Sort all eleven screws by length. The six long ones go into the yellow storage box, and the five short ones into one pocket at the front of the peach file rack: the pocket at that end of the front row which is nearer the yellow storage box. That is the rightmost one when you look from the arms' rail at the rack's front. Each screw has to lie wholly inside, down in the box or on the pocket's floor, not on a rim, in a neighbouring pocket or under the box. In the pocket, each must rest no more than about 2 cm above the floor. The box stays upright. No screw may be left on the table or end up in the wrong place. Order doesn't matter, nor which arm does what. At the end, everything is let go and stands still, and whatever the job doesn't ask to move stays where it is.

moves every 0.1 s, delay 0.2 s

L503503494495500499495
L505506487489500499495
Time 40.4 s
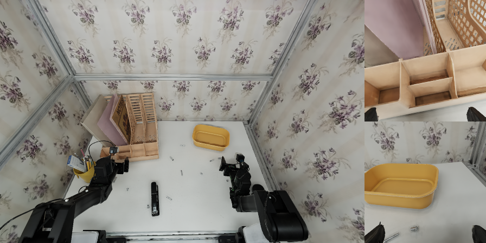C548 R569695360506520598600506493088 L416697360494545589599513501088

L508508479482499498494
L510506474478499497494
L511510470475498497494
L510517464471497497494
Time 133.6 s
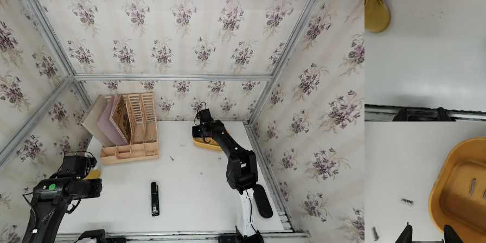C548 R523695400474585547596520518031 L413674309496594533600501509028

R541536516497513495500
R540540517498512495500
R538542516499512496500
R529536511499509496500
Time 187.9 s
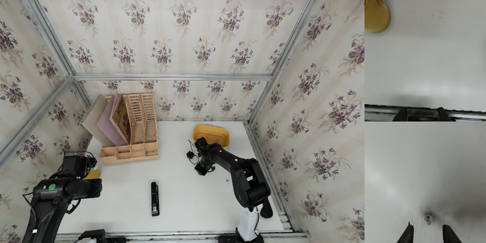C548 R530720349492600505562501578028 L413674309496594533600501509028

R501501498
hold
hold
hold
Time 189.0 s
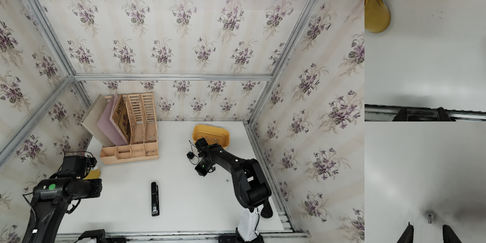C548 R530720348492600505562501578028 L413674309496594533600501509028

R499514503500500499495
R499513502500500499495
R500512502499500499494
R500511502499500499494
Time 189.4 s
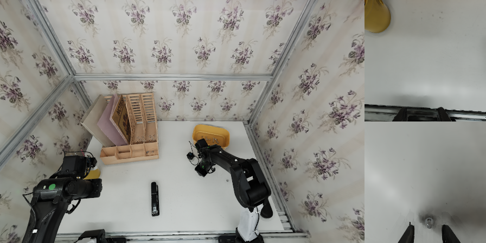C548 R530722349492599506562501578025 L413674309496594533600501509028

R500510502499500499494
R499510502499500499494
R499508502499500499494
R500504502500500500494
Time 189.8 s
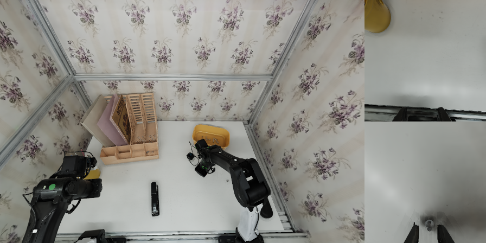C548 R530723349492600505562501578016 L413674309496594533600501509028

R500501502501500500495
R499501502501500500495
R499501501500500500495
R500501500500500500495
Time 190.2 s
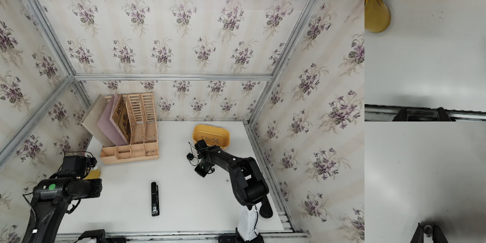C548 R530724349493600505562501578008 L413674309496594533600501509028

R500501500500500500495
R500501500500500500495
R500495499500500500507
R501490499
R501477499
R501464500
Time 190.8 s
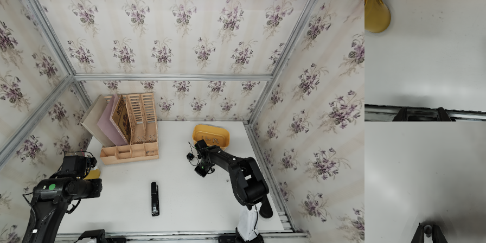C548 R530724349493600505562501578007 L413674309496594533600501509028

R500466500
R500471500
R501479498
R501484498
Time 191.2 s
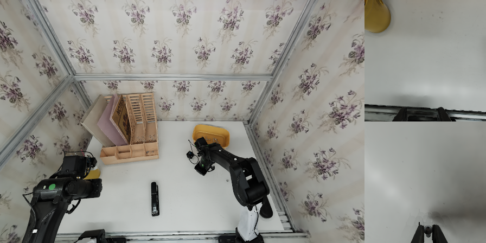C548 R530720349493600504562501578007 L413674309496594533600501509028

R500484501
R500484502
R500485502
R500489502
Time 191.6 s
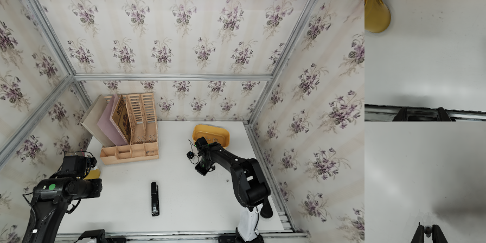C548 R531719348493600503562502578007 L413674309496594533600501509028

R500495501
hold
R500502500
R500502500
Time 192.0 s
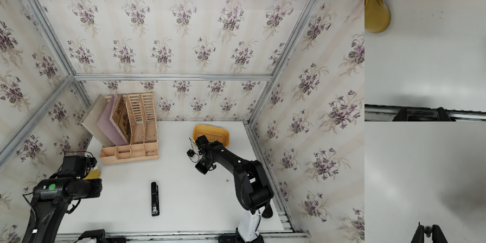C548 R530715349492600506562500578007 L413674309496594533600501509028

R500502500
R500502500
hold
R500502500
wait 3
R494496502501501500500
R489491503502503501500
R476488507504505503500
R465488509505508504500
R458490509506510505500
R456493511506512505500
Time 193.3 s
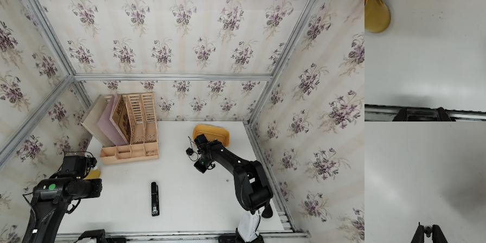C548 R527712351491599509564499577007 L413674309496594533600501509028

R458497512506513505500
R458498515507514505500
R457497516507514506500
R456496517508514507500
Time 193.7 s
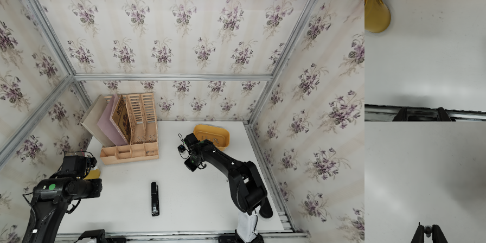C548 R514709352487598515569498573007 L413674309496594533600501509028

R456496517508513507500
R456497517508513507500
R455497518508513507500
R455497518508514508500
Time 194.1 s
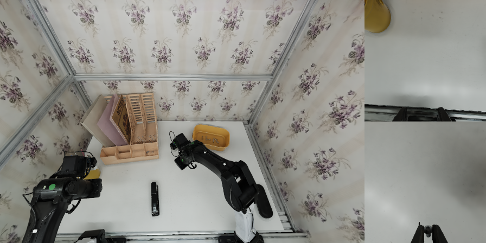C548 R500708356483596523575498566007 L413674309496594533600501509028

R455496518508514508500
R456496518508514509500
R455496519508513509500
R456497519508513509500
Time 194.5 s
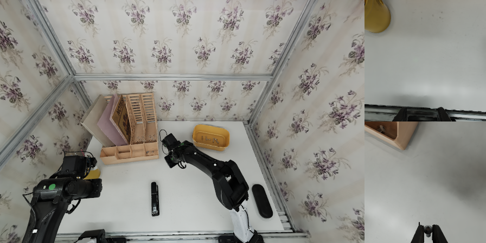C548 R487706359479593531581499558007 L413674309496594533600501509028

R455497520508513509500
R455498520508512509500
R457500522508512509500
R459503524508513510500
